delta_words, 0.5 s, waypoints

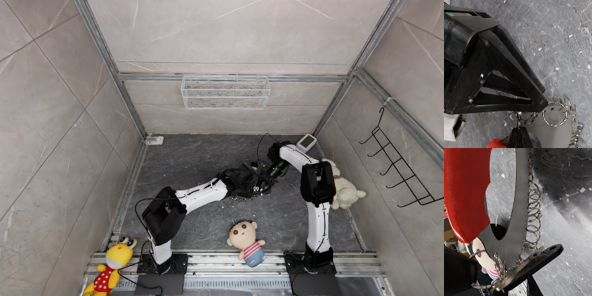R 190 798 394, -59 62 -51, 55 78 31, 16. L 153 769 398, 53 76 37, -15 52 -84, 2. Camera 905, 1 78 63, 100 -1 0

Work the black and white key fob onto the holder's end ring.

R left 2 up 6 away 7 tipaway 1 cw 1 tipleft 2 open 1 L left 4 down 8 near 2 tipnear 2 ccw 1 tipleft 1 close 2
